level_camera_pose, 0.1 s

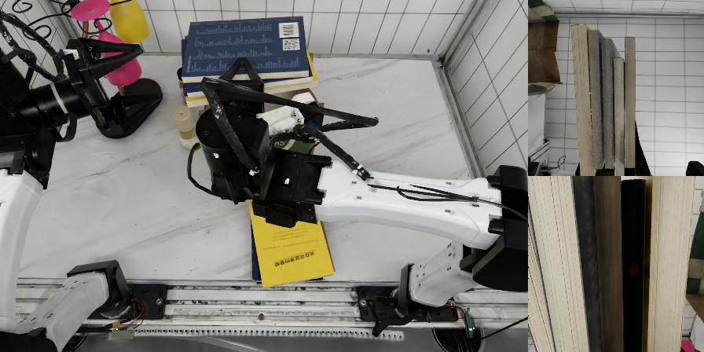R -29 377 382, 3 1 100, 3 100 -1, 54. L -182 373 382, 89 2 45, 1 -100 2, 90. Camera 752, 0 87 49, 100 0 0
R493594346503501600503600499054 L455593346589502545501400502090

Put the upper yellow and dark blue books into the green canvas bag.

R493594346503501600503600499032 L457594349587503549502400503090
